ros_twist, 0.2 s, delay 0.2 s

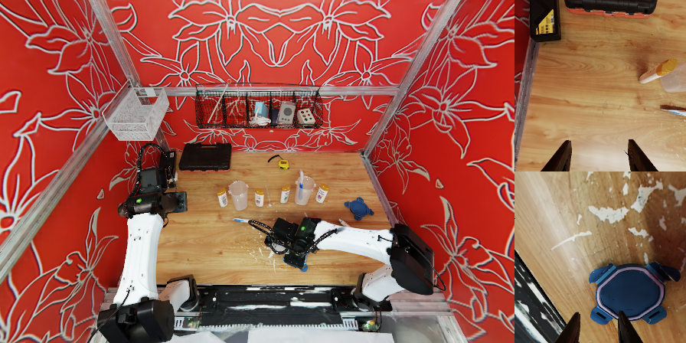R 127 -70 62, 1 5 -100, 94 -35 0, 35. L 272 350 229, 56 6 -83, 9 -100 0, 49. Camera -128 62 873, 65 0 -76, 0 -100 0

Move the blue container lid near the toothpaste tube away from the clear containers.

right_twist: {linear: {x: 0.000, y: 0.001, z: 0.003}, angular: {x: 0.01, y: 0.01, z: 0.00}}
right_gripper: {position: 0.036}
left_twist: {linear: {x: 0.000, y: 0.000, z: 0.000}, angular: {x: 0.00, y: 0.00, z: 0.00}}
left_gripper: {position: 0.050}
